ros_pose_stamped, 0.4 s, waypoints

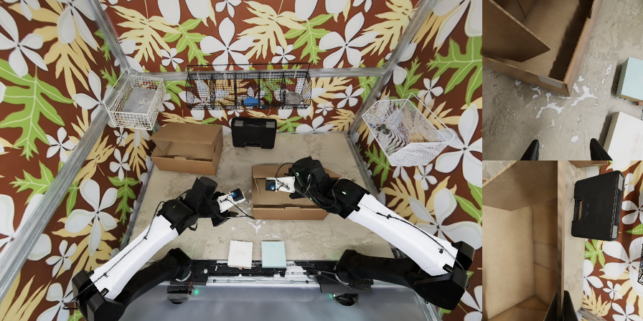R 274 -92 272, 71 29 -64, 67 1 74, 3. L 183 106 188, 30 -62 -72, -93 -35 -9, 45. Camera -103 47 878, 59 4 -80, 2 -100 -4
right_pose: {position: {x: 0.2741, y: -0.0922, z: 0.2715}, orientation: {x: 0.595, y: 0.683, z: 0.376, w: 0.192}}
right_gripper: {position: 0.0031}
left_pose: {position: {x: 0.1834, y: 0.1064, z: 0.1882}, orientation: {x: 0.753, y: -0.544, z: 0.327, w: 0.175}}
left_gripper: {position: 0.0448}

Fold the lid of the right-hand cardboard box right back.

right_pose: {position: {x: 0.2707, y: -0.0699, z: 0.2982}, orientation: {x: 0.654, y: 0.703, z: 0.267, w: 0.087}}
right_gripper: {position: 0.0011}
left_pose: {position: {x: 0.1464, y: 0.0672, z: 0.2063}, orientation: {x: 0.692, y: -0.648, z: 0.240, w: 0.209}}
left_gripper: {position: 0.0446}
